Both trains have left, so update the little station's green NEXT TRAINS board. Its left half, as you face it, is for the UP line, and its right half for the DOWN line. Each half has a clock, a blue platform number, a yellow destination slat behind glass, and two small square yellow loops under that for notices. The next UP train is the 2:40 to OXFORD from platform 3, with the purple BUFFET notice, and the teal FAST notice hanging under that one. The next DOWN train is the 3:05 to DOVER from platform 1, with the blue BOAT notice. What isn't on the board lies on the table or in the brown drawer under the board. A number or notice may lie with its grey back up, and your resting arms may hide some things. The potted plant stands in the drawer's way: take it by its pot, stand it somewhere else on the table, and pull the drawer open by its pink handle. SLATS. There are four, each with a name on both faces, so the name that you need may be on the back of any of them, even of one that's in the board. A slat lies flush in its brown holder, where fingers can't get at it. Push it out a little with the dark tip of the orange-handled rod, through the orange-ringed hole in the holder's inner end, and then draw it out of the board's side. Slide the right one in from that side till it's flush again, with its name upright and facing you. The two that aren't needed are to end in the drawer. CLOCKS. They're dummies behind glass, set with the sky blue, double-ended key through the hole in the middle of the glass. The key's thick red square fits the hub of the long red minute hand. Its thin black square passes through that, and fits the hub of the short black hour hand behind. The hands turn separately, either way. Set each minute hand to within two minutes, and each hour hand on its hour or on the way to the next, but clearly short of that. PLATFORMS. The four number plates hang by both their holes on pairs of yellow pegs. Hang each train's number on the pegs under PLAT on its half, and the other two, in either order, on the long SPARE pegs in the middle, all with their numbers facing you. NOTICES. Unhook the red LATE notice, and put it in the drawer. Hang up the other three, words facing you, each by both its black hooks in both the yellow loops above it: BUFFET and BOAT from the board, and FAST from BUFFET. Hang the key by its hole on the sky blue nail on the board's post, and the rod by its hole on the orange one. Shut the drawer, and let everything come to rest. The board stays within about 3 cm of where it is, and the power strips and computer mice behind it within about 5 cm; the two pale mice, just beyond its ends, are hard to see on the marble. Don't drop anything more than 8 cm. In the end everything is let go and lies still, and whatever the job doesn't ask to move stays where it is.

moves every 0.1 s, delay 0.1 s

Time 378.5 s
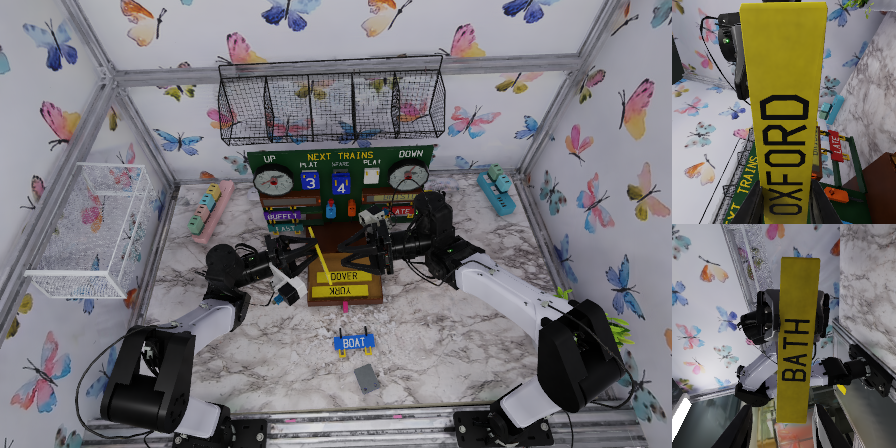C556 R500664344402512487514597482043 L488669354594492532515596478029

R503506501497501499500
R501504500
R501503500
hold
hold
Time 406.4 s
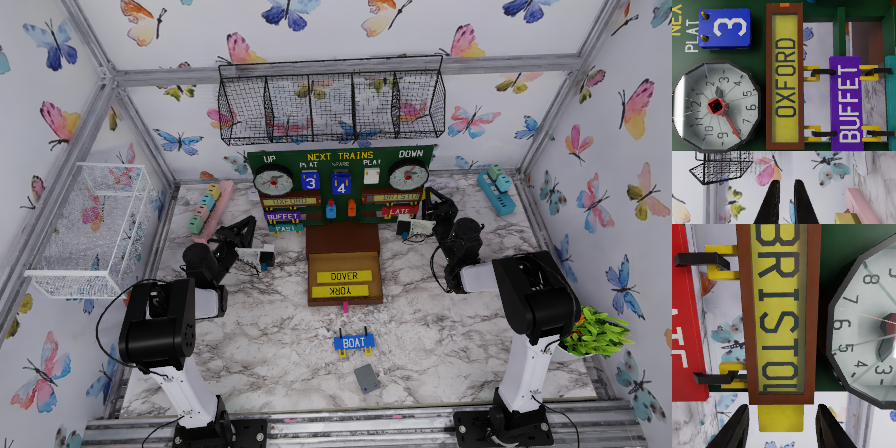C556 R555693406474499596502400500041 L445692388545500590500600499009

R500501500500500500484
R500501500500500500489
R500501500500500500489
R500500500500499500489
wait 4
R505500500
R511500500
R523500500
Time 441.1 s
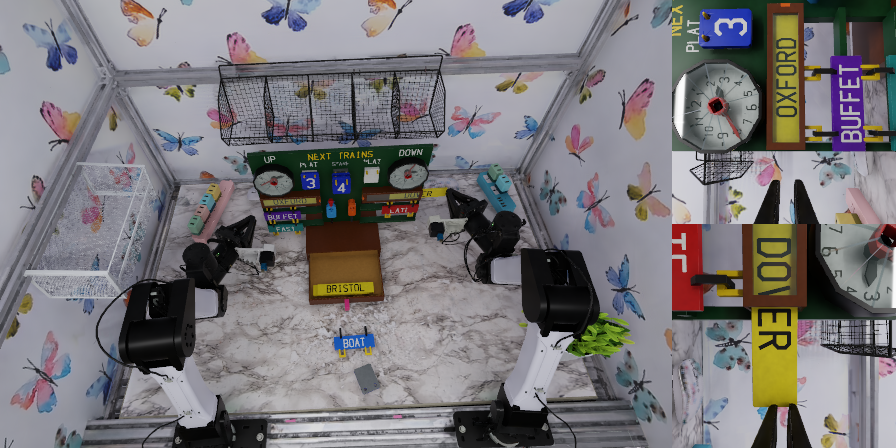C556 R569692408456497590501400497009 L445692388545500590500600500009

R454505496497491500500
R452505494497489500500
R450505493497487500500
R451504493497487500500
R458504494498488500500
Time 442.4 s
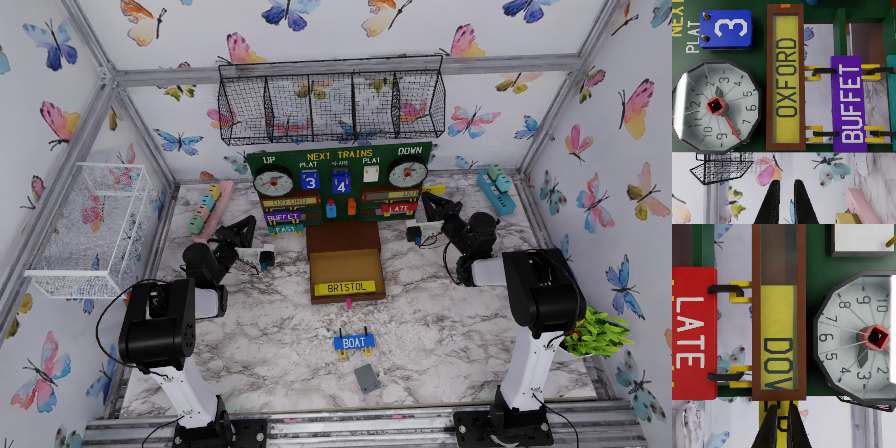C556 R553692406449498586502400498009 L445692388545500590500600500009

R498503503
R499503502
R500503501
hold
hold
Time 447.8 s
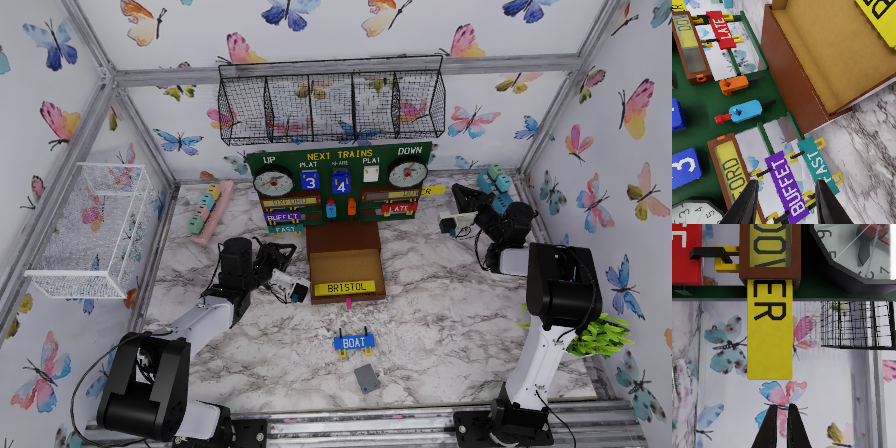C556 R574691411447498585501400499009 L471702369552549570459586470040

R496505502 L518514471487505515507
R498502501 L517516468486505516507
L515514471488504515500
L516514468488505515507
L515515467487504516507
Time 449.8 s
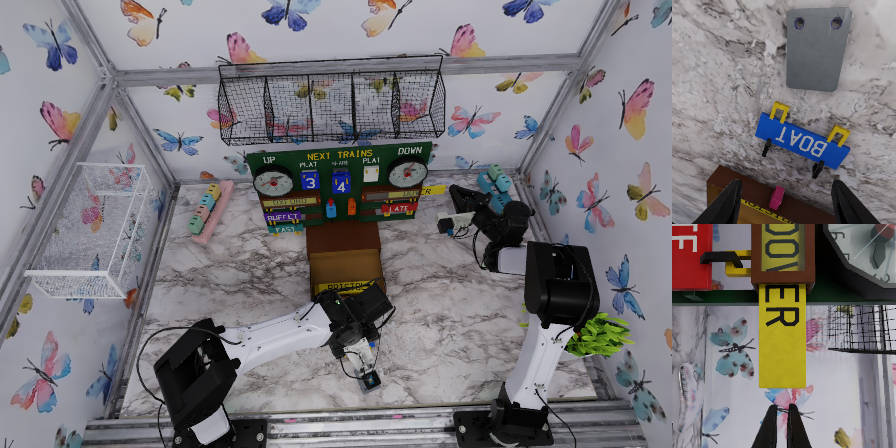C556 R573693412446500584501400501009 L511718318518597514410522462061

L496511474491499512500
L498510476491500512500
L499510478491501511500
L497509479492501510500
L495508481492500509500
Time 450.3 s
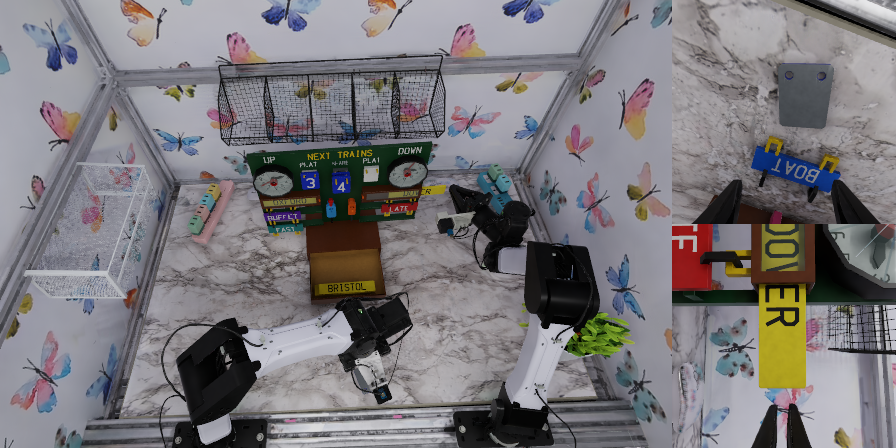C556 R573693412446500584501400501009 L514721311510599508408512462061

L494507482493500508500
L495507483493500508500
L496507484493500508500
L496507484493500508500
L495507486493500507500
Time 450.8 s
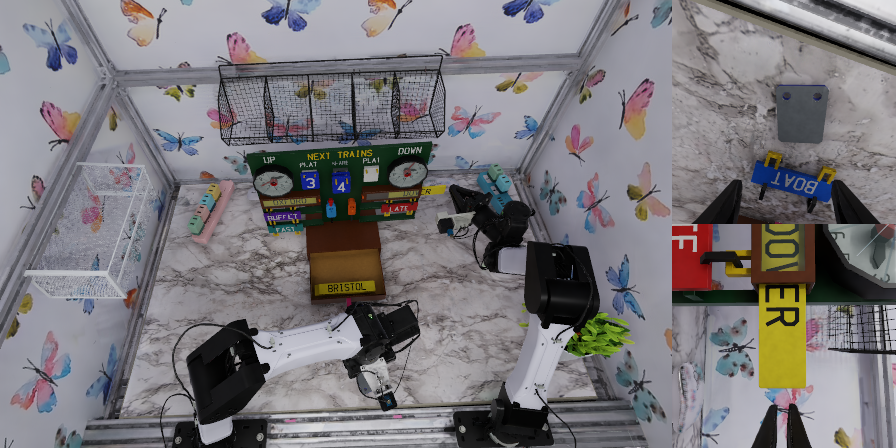C556 R573693412446500584501400501009 L516721308507600505407508463061

L493506488494500507500
L492506491494500506500
L492506492495500506500
L492506492495500505500
L492506492495500505500
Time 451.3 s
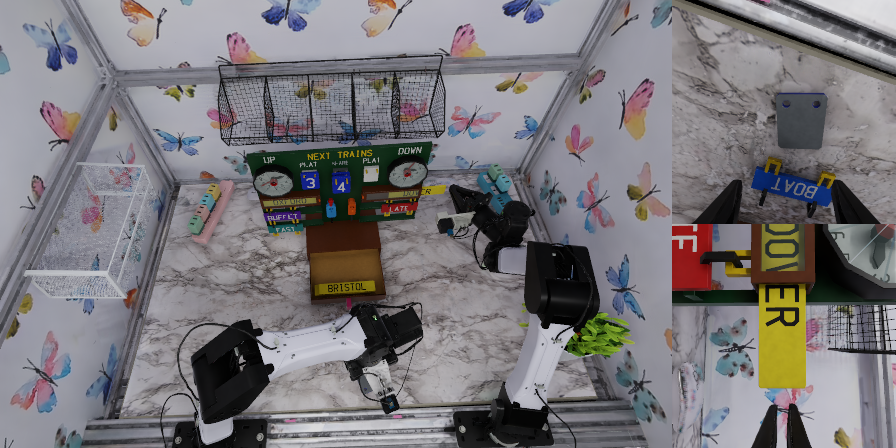C556 R573693412446500584501400501009 L516722307505600503407506463061

L493505493496500505500
L495503495497500503500
L497501497
L499499498
hold
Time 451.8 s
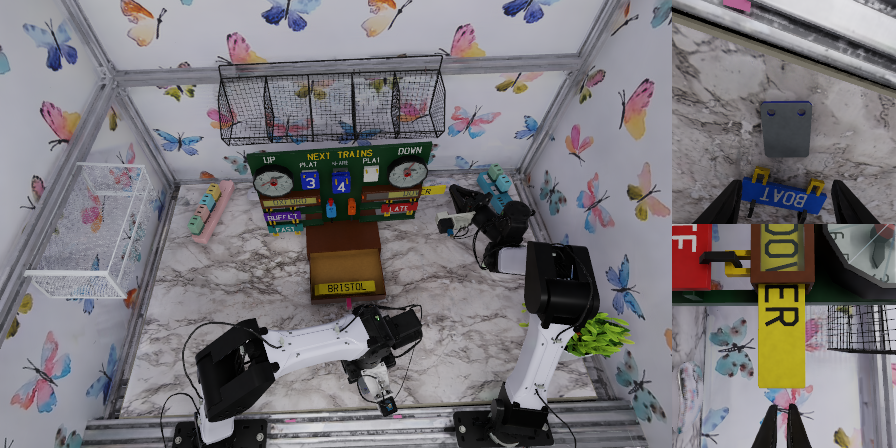C556 R573693412446500584501400500009 L515723305501600499407501463061

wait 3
R494500499
R488501498
R482501497
R479501497
R480502496
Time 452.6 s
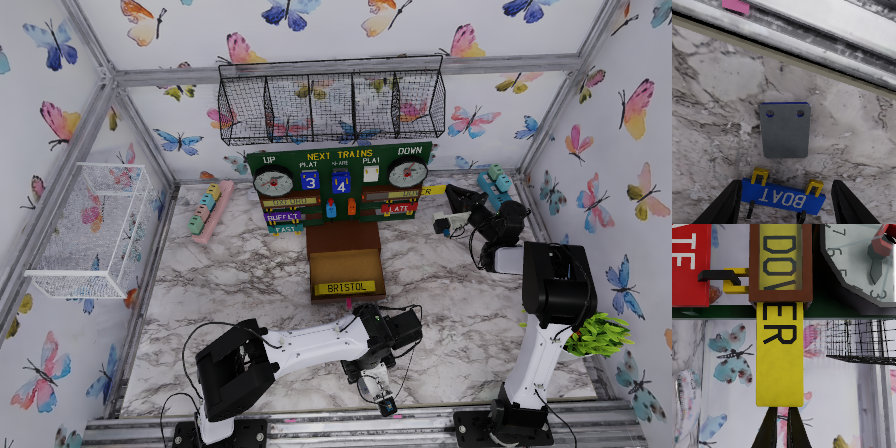C556 R569693412445499583501400500009 L515723304501600499407500463061

R481501496
R482500496
R482498496
R488496496
R490495496
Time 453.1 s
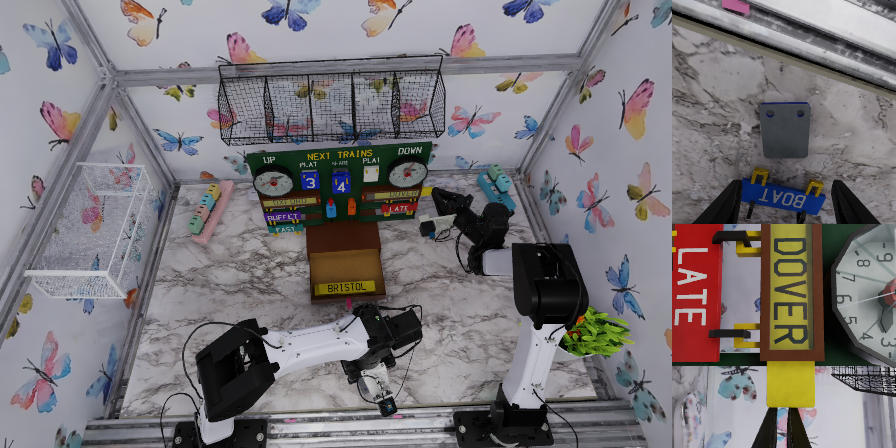C556 R560695411444500583501400501009 L515723304501600499407500463061

R491494497
R491493496
R493493496
R494493496
R494492496
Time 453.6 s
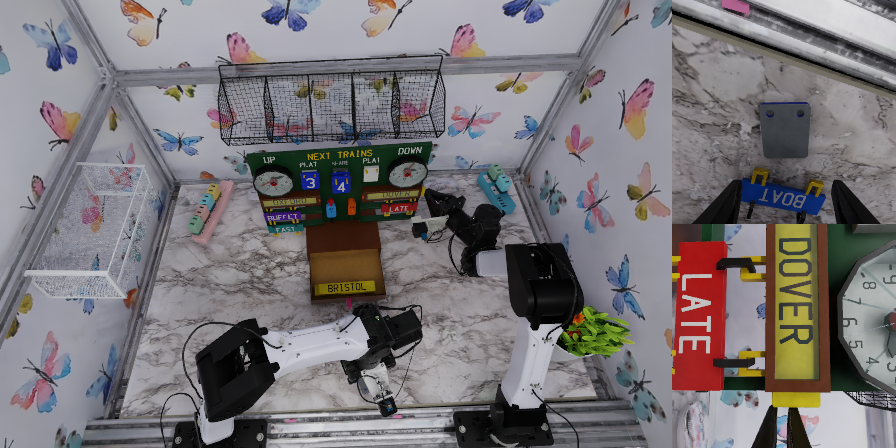C556 R556695411445501583501400502009 L515723304501600499407500463061

R492492496
R492492496
R492492496
R496492496
R498492496
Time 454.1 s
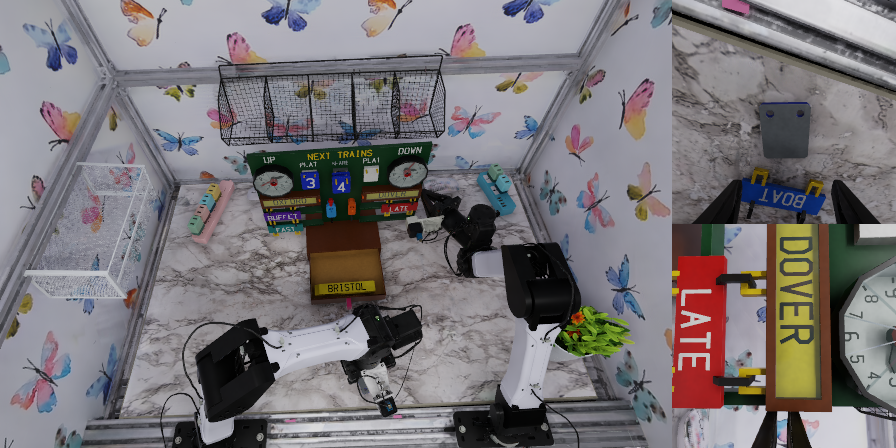C556 R553695410445501584501400502009 L515723304501600499407500463061

R498492496
R498492496
R498492496
R498491496
R498490497
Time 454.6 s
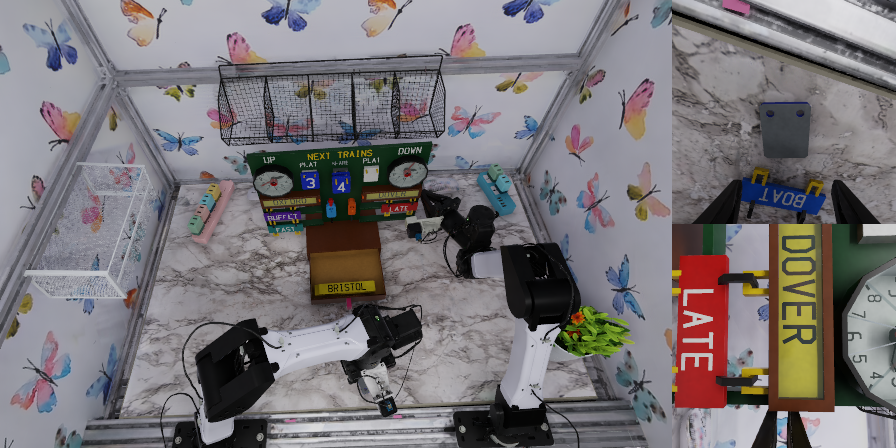C556 R553696410446501584501400502009 L515723304501600499407500463061

R498491498
R499495499
hold
hold
hold
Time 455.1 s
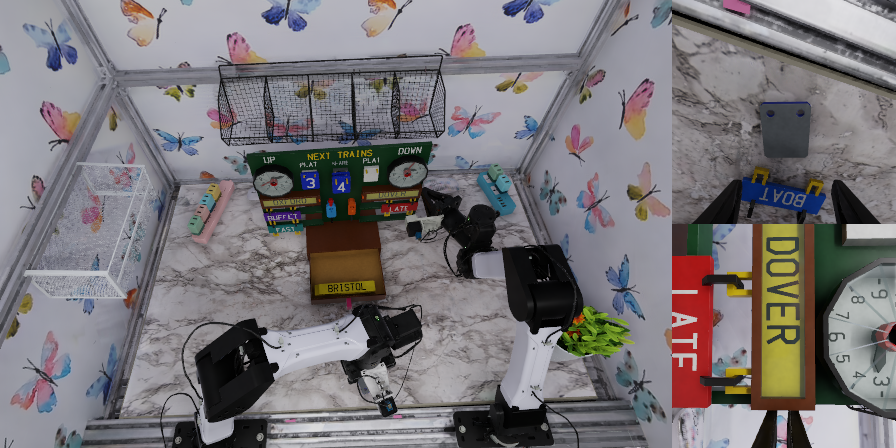C556 R553693410447500585501400500009 L515723304501600499407501463061

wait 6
R504501489
R509502480
R509500480
R508494483
R509491486503502501500
R511493486502503501500
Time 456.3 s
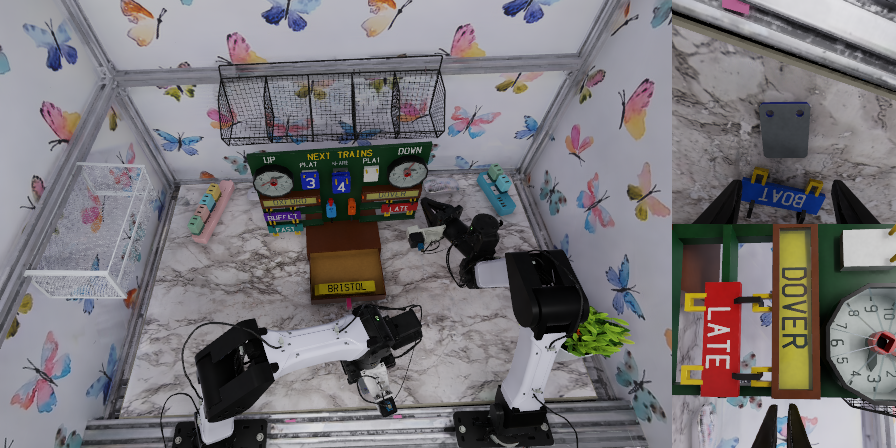C556 R553695402444502583501400503009 L514723304501600499407500463061

R511493488502503501500
R511493492502503501500
R510494494502503501500
R510495494501503501500
R510496494501503501500
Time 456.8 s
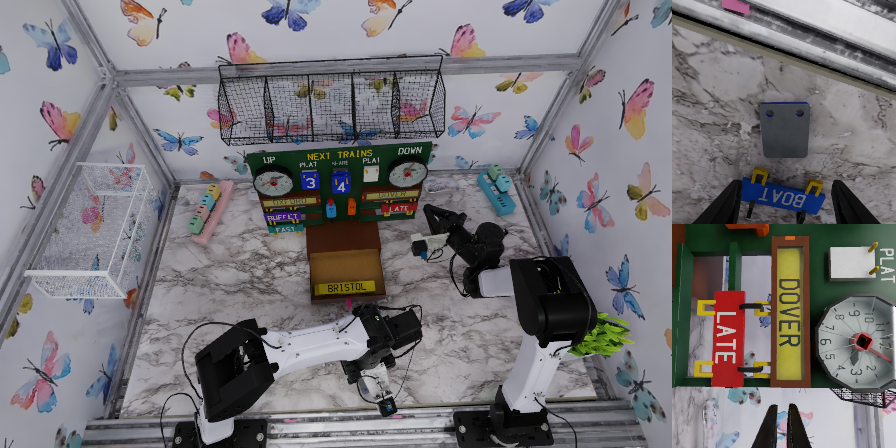C556 R554695397444501583501400502009 L514723304501600499407500463061

R510495494501503501500
R510495497501503501500
R510496500501503501500
R509496502501503501500
R509497503501503501500
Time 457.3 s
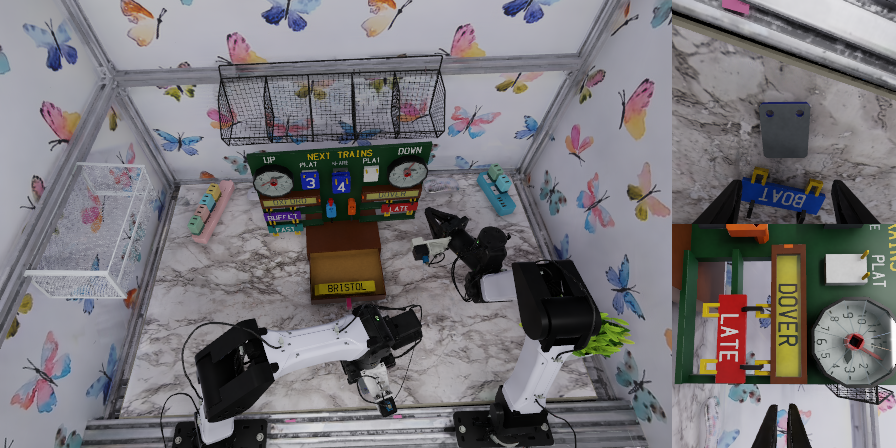C556 R554694394444500583501400501009 L514723304501600499407500463061

R509498502500503501500
R509498503500503501500
R508499502500503501500
R505499502
R502499501
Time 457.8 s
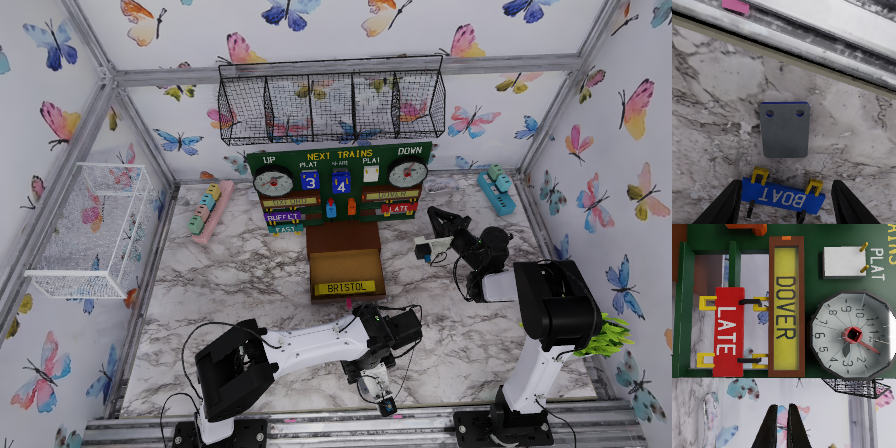C556 R556694394445500583501400500009 L514723304501600499407500463061

hold
hold
hold
hold
hold
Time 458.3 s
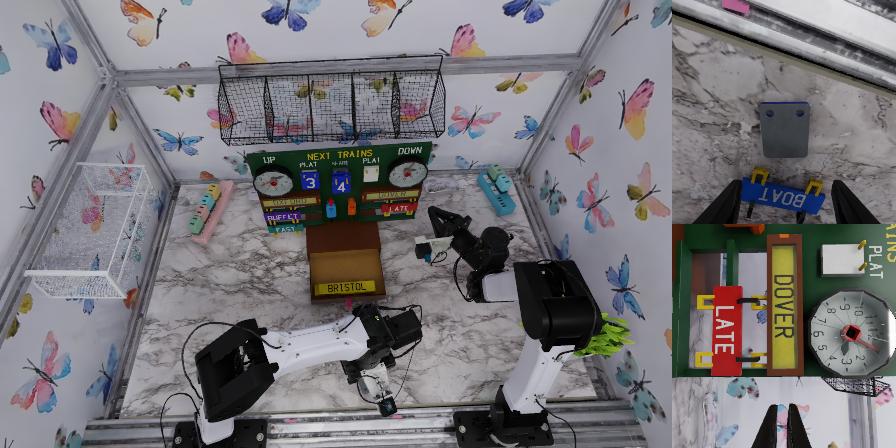C556 R556693395445499584502400500009 L514723304501600499407500463061

hold
hold
hold
L500510501
L500518502500499500500
L500520503
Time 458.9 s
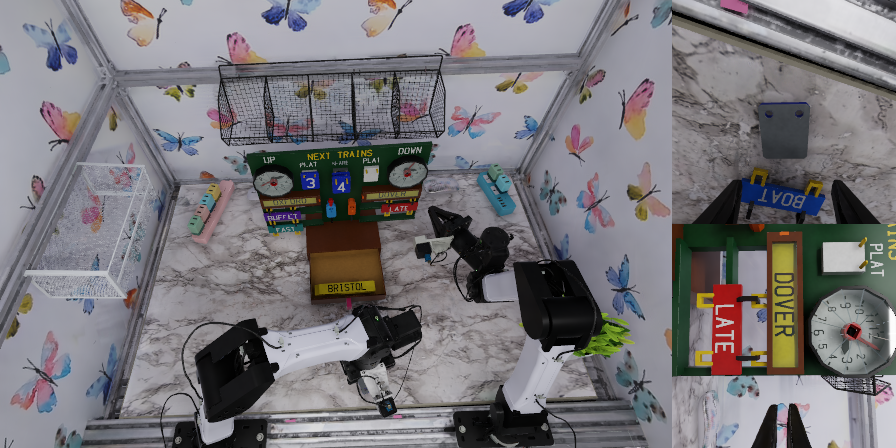C556 R557693395446499584502400500009 L514724304501600499407500463061

L502520503
L503520503
L502522502
L501522501
L500521501
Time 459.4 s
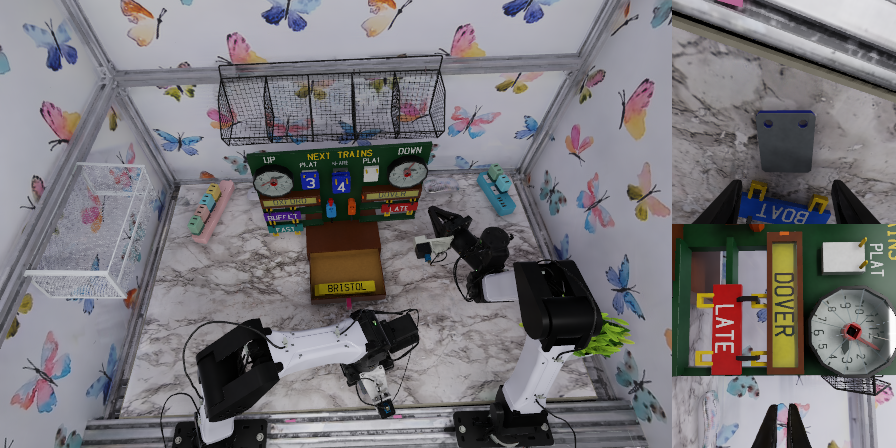C556 R557693395446499584502400500009 L515728304503600500407502463061

L500520501
L499517501
L499518500499499503500
L499519500499499503500
L498517500499499503500
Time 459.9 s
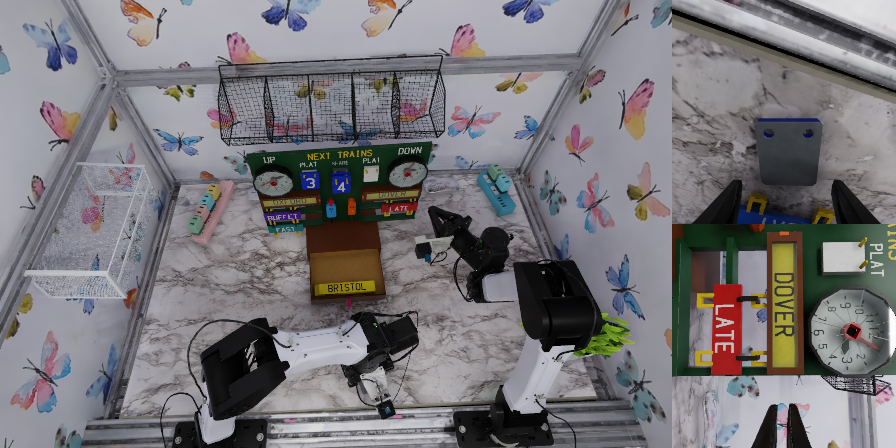C556 R557693395446499584502400500009 L515731305503600500407503463061

L497515500499499503500
L498512500499500503500
L498511500499500503500
L498511500499500503500
L498511500498500503500
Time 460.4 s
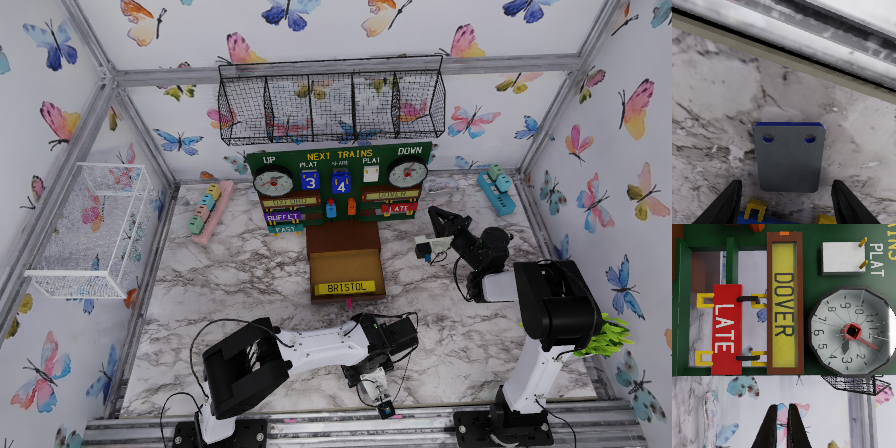C556 R557693395446499584502400500009 L515733305503600500407503463061

L498509500
L500505500
hold
hold
hold
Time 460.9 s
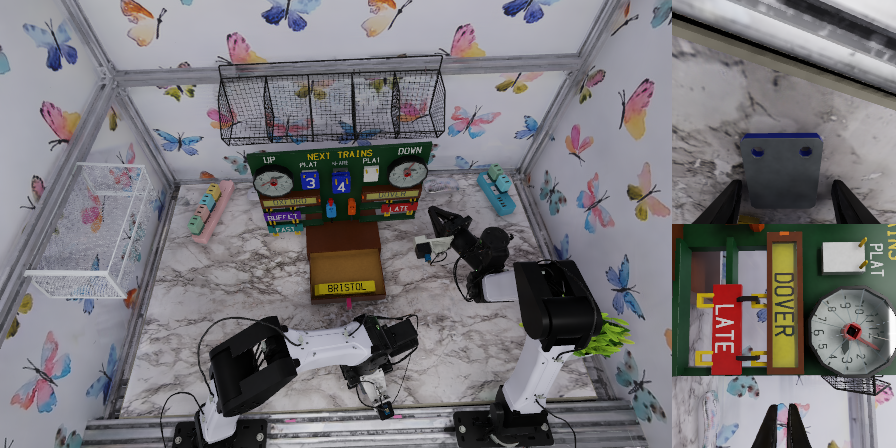C556 R557693395446499584502400500009 L514736304500600499407499463061

hold
hold
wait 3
L500499500500500500471
L500499500500500500471
L500499500500500500484
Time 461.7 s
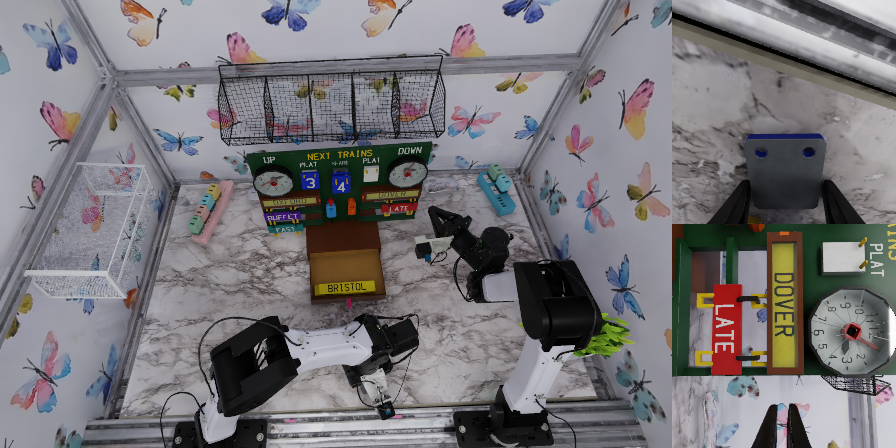C556 R557693395446499584502400500009 L515735304500600499407500463046

L500499500500500500490
L500500500500500500490
L500500500500500500490
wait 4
R490509501500508500519 L500491500
R480518503500516500519 L500482500
R474525504499521500530 L498468502499498498490
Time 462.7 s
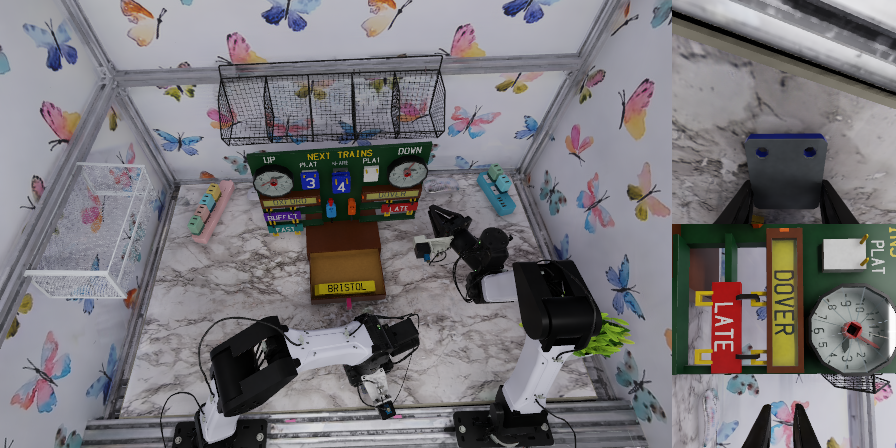C556 R555694395448499586502400500022 L515735305501600499407500463043

R478530507499525500521 L494457503498497497490
R494528509498525500511 L492456502498496496490
R498528510499528500507 L489454507495492492490
R495527510500530501506 L486457509492489488490
R493524519501528501500 L483457512489486486490
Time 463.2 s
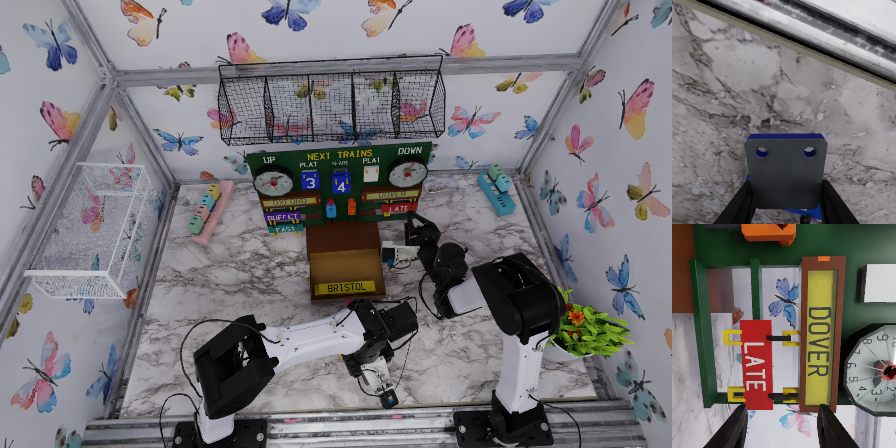C556 R543703394468501595501400501051 L515723308507600496410505457043

R493519526501524501500 L484456512489485483490
R505509527502519501500 L484457509488485483490
R514506524501514500500 L485459507487486482490
R512511514498508499500 L485460506486486482490
R508515510497505498500 L486459506486486481490
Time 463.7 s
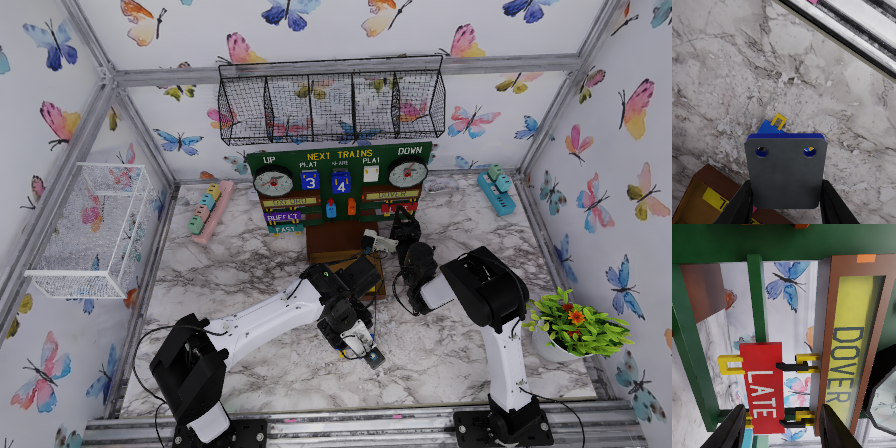C556 R538705401488497599503400497053 L509707318530595490424517438043

R505517507496503498500 L487457506487486480490
R503517505496502498500 L489454506487486479490
R502516504496502498500 L490452507488486478490
R502515504497502498500 L492449508488487477490
R502515504497502498500 L497460503492491482490
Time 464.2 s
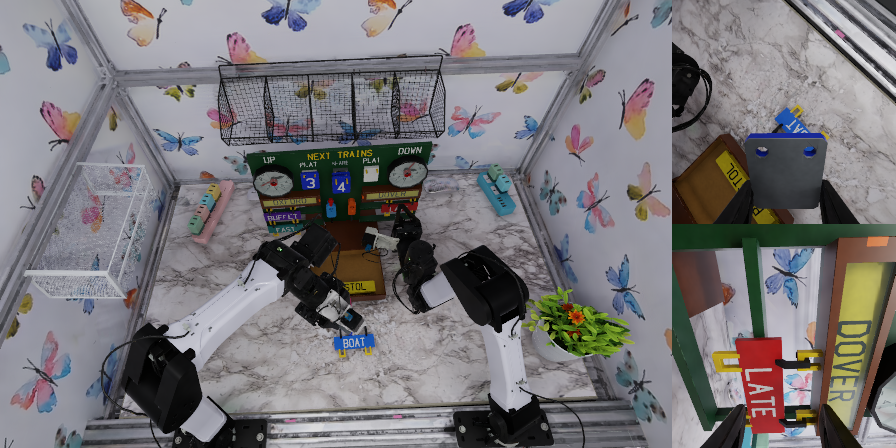C556 R539705402490497599503400497053 L502693325553583486443523421043

R502513504497501498500 L497459503492492482490
R502508502 L495457504492491481490
R501502502 L495463503493492484490
R500500501 L493458506494491482490
L494455505493491481490
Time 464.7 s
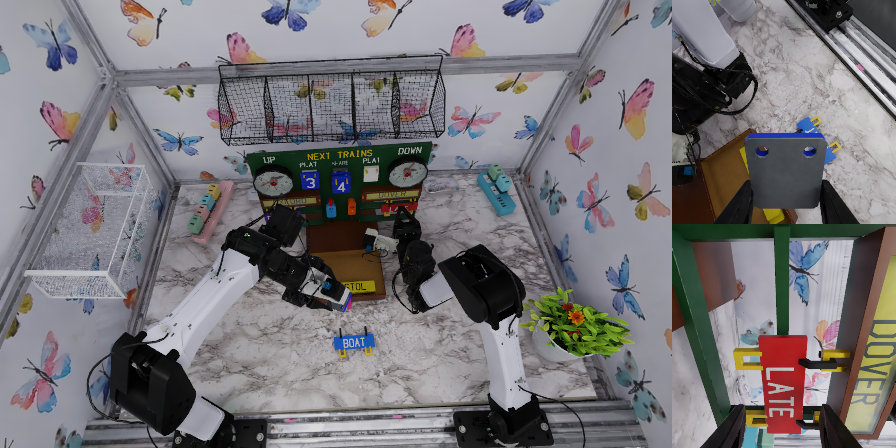C556 R540709403491500600501400500053 L498682331570570488459526412043

L495460504494493483490
L493456507494492482490
L493454506494492480490
L494459504495493483490
L494456505495493482490
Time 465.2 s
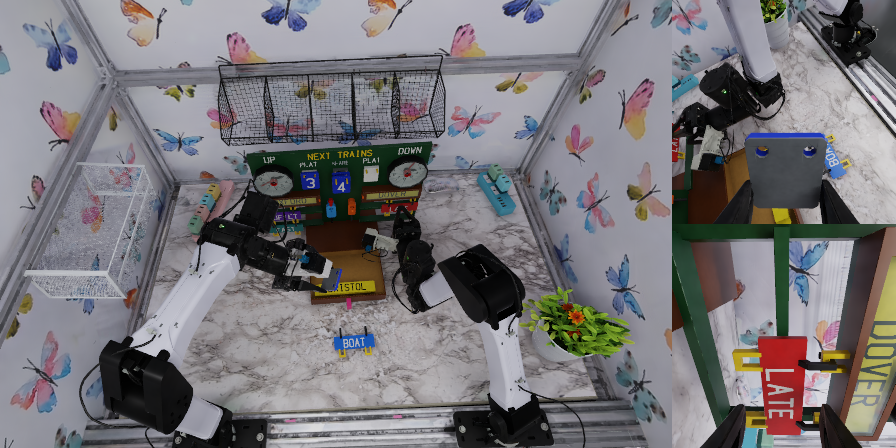C556 R540709403491500600501400500053 L494671337583555494476526406043

L495455506496494482490
L494454508497493481490
L497464503499496486490
L498467501500497487490
L499469500500498489490
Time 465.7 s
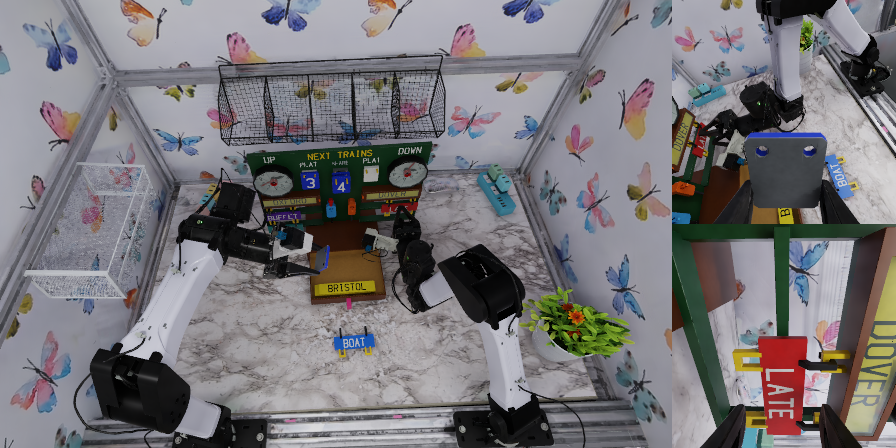C556 R540709403491500600501400500053 L490661342591541499489522403043

L497469502501497489490
L497470501502498490490
L498472500502498491490
L498474499502498491490
L498475499503498492490
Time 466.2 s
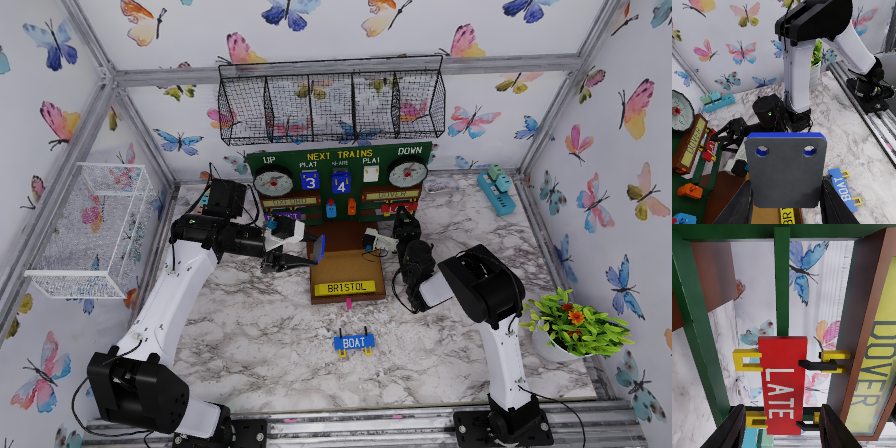C556 R540709403491500600501400500053 L489656344594533502496520402043

L497476498503499492490
L497479498502499493490
L498484497501500494490
L500486495502500496490
L500488494502501497490
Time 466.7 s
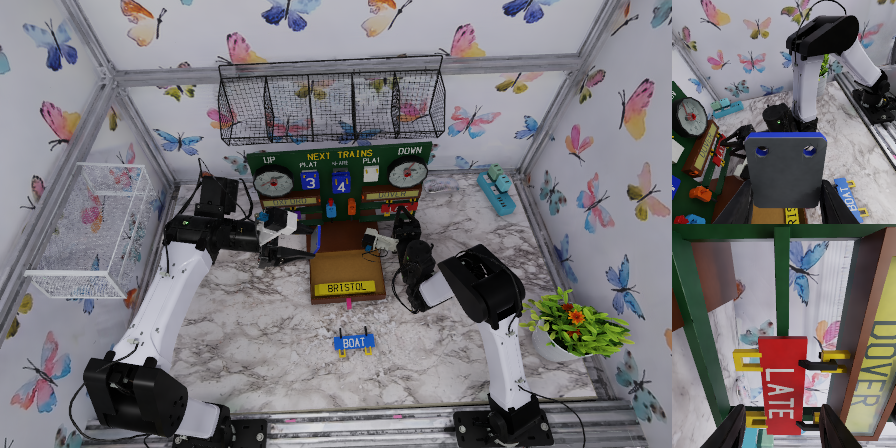C556 R540709403491500600501400500053 L488652346596528505499520402043

L500489494503501497490
L500489494503501497490
L500489494503501497490
L500491495503500498490
L500494496
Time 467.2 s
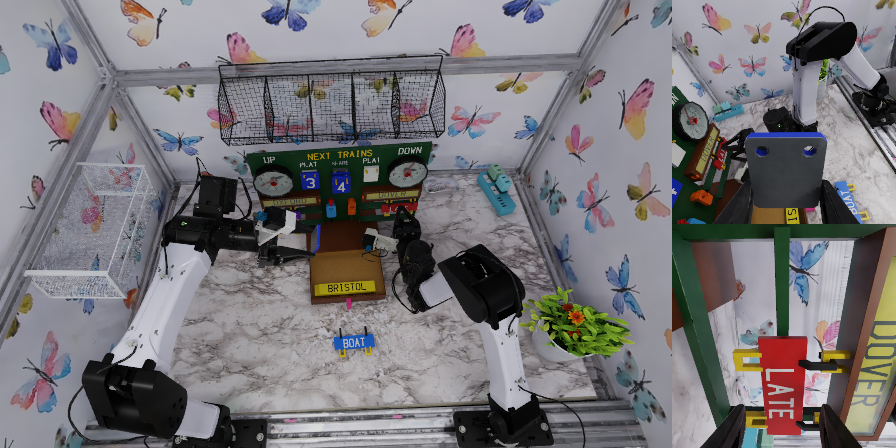C556 R540709403491500600501400500053 L488650345596526505499522402043

L500499498
L500503500
L500505501
L500503501
L500502501
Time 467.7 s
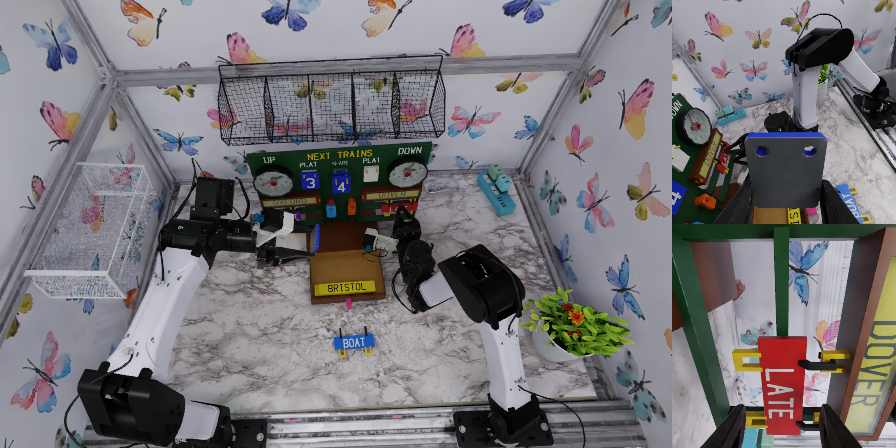C556 R540709403491500600501400500053 L488648344597525505500523403043

L500502501
L500502501
L500502501
L500502501
hold
R500500502
R500500503
R499500505
R499500508500501500500
R499499510
R499498512
R500499512
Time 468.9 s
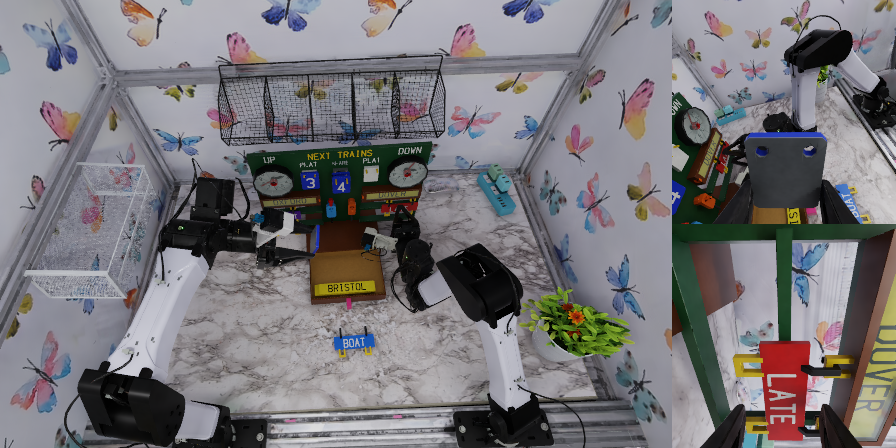C556 R539709405491499600501400499053 L488649344597525505500523403043

R501500513
R501501510
R501502507
R500502505
R499502504
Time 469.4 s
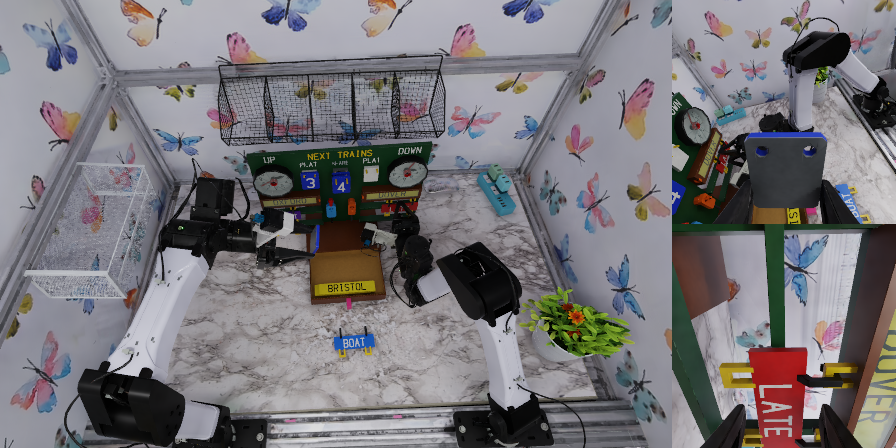C556 R539709407492499600502400499053 L488649344597525505500523403043

R499502504
R500501504
R500501504
R500501502
hold
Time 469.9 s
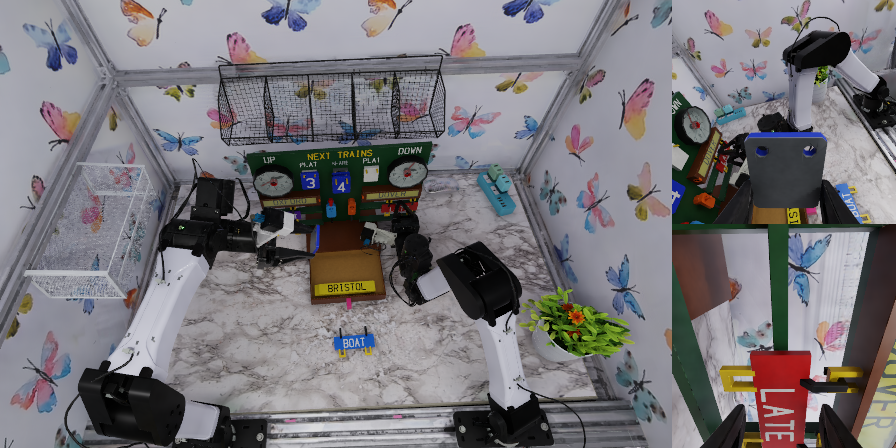C556 R539709408493500600501400500053 L488649344597525506500523403043

hold
hold
R499499500501500500467
R500499500501500500467
R500499500501500500482
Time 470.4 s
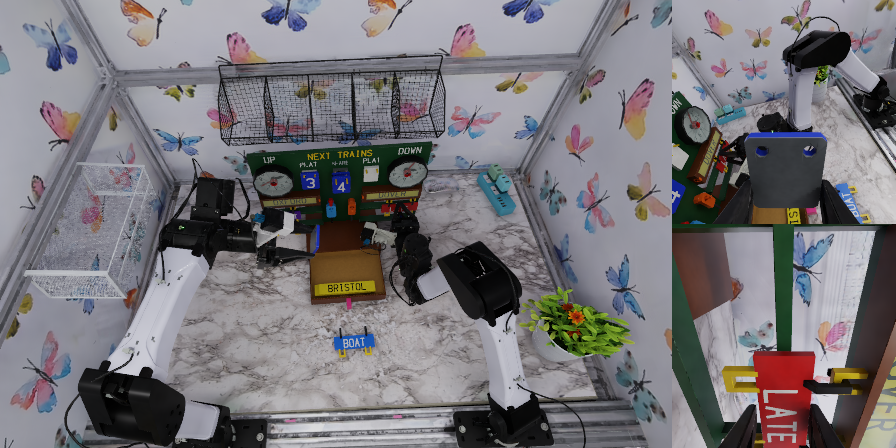C556 R539709408493500600501400500034 L488649344597525506500523403043

R500502500500500500489
R500501500500500500489
R500501500500500500489
R500499500
R500497499
R500494499
R500493499
R500493499
R500493499
R500493499
R500493499
R500493499
R500494499
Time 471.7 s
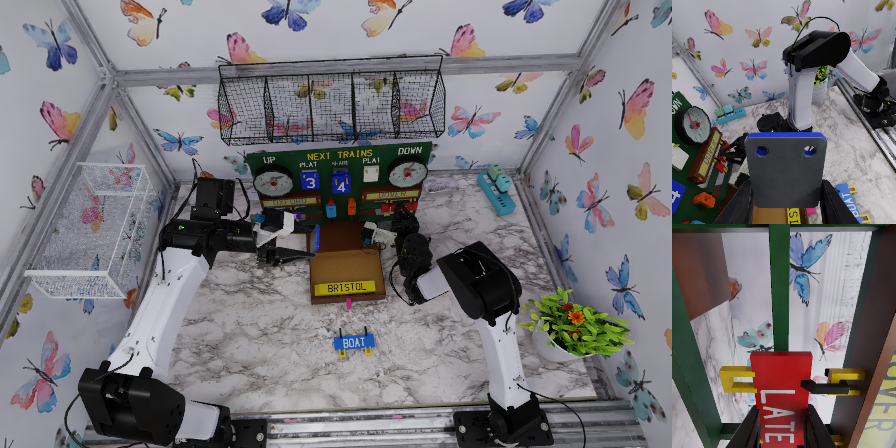C556 R539709408493500600501400500031 L488649344597525506500523403043

R500494499
R500494499
R500494499
R500494499
R500495500
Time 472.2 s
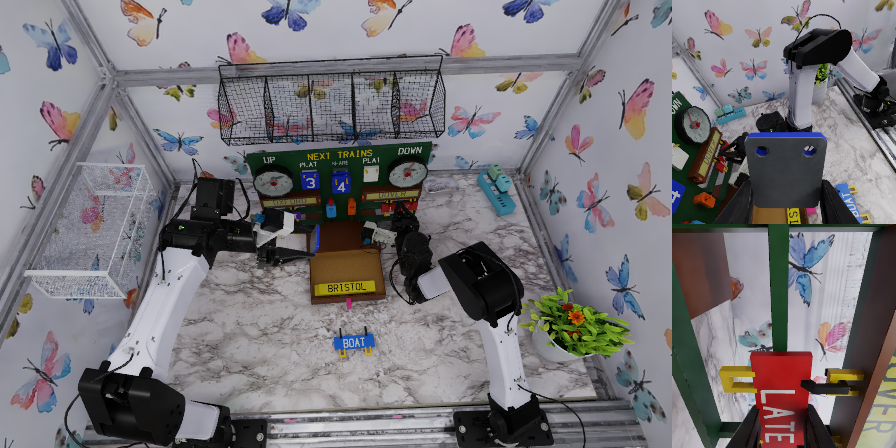C556 R539709408493501600500400501031 L488649344597525506500523403043

R500496500
R501496500
R500497500
R500497500
R500497500
R501498500
hold
